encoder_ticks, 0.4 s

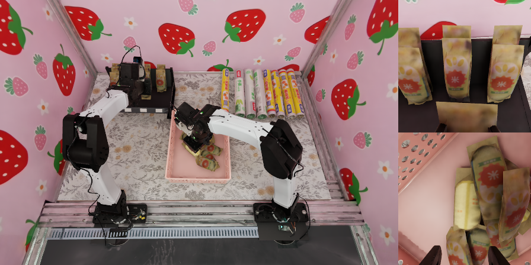R joints 53 111 89 -56 2 6, 253 17 94, 14 15 -98, 72 -70 0, 49. L joints -8 105 80 -13 -4 -2, 520 244 170, 78 -4 -62, -7 -100 -2, 32. Camera -167 -3 889, 51 1 -86, -1 -100 -1
2655,3306,3057,1406,2067,2115,49,1955,3246,2958,1904,2000,2029,32

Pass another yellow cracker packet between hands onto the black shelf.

2662,3332,3068,1401,2089,2142,47,1964,3279,2981,1932,1984,2033,30
